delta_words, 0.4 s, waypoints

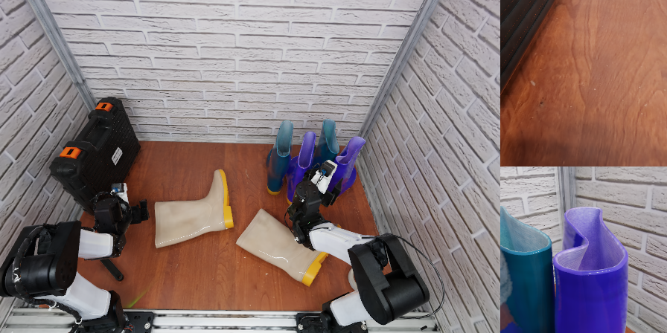R 277 634 493, 66 1 75, 75 0 -66, 68. L -402 809 482, -14 49 86, 99 0 16, 94. Camera 868, 3 77 64, 100 -4 0

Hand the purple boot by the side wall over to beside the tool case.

R right 55 down 10 away 54 cw 2 close 1
